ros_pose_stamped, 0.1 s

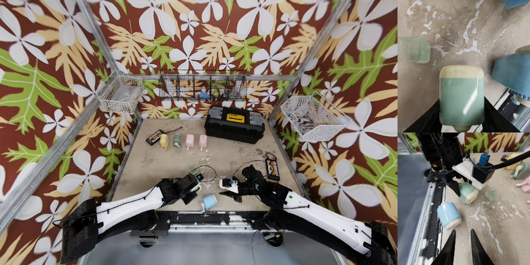R 118 -52 131, 8 81 -58, 100 -10 1, 26. L 135 102 54, 26 -33 -91, -79 -61 -1, 54. Camera -44 63 795, 63 0 -78, 0 -100 0
right_pose: {position: {x: 0.1180, y: -0.0517, z: 0.1308}, orientation: {x: -0.657, y: -0.599, z: -0.341, w: 0.307}}
right_gripper: {position: 0.0259}
left_pose: {position: {x: 0.1352, y: 0.1020, z: 0.0541}, orientation: {x: 0.876, y: -0.432, z: 0.194, w: 0.090}}
left_gripper: {position: 0.0537}

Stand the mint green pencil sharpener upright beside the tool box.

right_pose: {position: {x: 0.1180, y: -0.0517, z: 0.1308}, orientation: {x: -0.657, y: -0.598, z: -0.341, w: 0.306}}
right_gripper: {position: 0.0256}
left_pose: {position: {x: 0.1543, y: 0.0650, z: 0.0695}, orientation: {x: 0.820, y: -0.515, z: 0.213, w: 0.133}}
left_gripper: {position: 0.0123}
